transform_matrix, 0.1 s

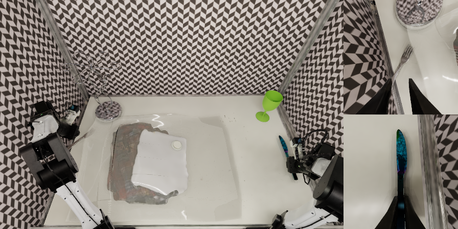R 299 -476 19, 53 -7 -84, -2 -100 7, 14. L 418 530 95, 44 -1 -90, -26 -96 -11, 33. Camera -109 67 878, 63 0 -78, 0 -100 0
right matrix: 0.845 -0.024 0.534 0.299 0.015 -0.998 -0.068 -0.476 0.535 0.065 -0.843 0.019; gripper: 0.014
left matrix: 0.861 -0.255 0.440 0.418 -0.280 -0.960 -0.009 0.530 0.425 -0.115 -0.898 0.095; gripper: 0.033

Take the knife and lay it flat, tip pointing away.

right matrix: 0.867 -0.041 0.497 0.284 -0.038 -0.999 -0.017 -0.464 0.498 -0.004 -0.867 0.005; gripper: 0.000
left gripper: 0.034
